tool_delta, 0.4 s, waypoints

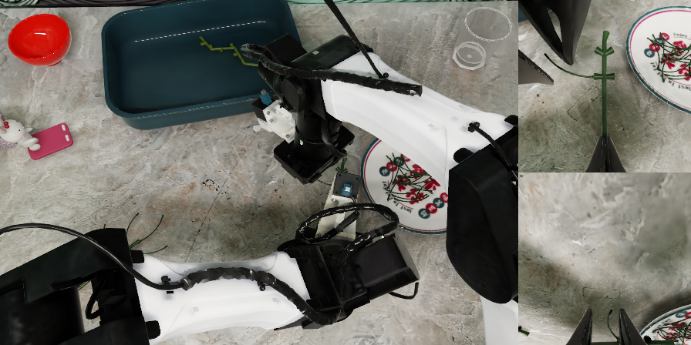R 71 650 329, 1 100 -1, 73 0 68, 26. L 101 666 243, 15 69 71, 98 1 -22, 4. Camera 716, -1 89 45, 100 1 0

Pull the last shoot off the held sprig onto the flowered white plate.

R497503510499501499501 L500500500500500500496
